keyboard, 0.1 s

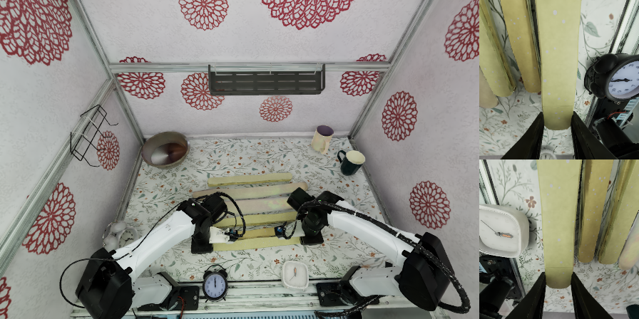R 233 803 292, 0 100 -1, -8 1 100, 35. L -120 803 264, 0 100 -1, 6 -1 -100, 35. Camera 892, 0 77 63, 100 0 0

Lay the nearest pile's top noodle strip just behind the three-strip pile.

R> x10 L> x11
